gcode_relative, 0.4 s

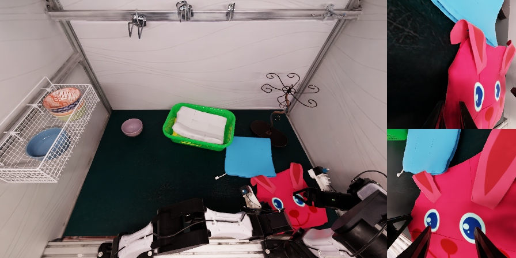R 184 -390 76, 43 45 -78, 10 -89 -45, 64. L 152 -226 37, 57 -43 -70, 18 -77 62, 20. Camera -58 60 793, 64 -1 -77, -1 -100 0

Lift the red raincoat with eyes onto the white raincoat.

T1 G91 G1 X0.5 Y-0.7 Z-0.5 A-0.2 B0.0 C0.0 S63.6
T2 G91 G1 X-1.8 Y33.0 Z6.4 A0.3 B0.2 C-0.7 S0.0
